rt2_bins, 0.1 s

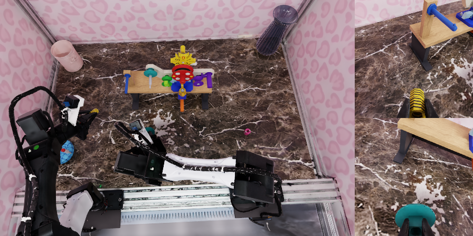R 217 94 132, 78 10 -62, 27 -94 20, 15. L 291 291 177, 71 -48 -51, -54 -84 4, 17. Camera 5 -2 879, 34 -1 -94, -4 -100 0

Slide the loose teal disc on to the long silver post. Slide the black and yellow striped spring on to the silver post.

0 135 126 134 132 116 124 255 128 119 135 120 116 128 255
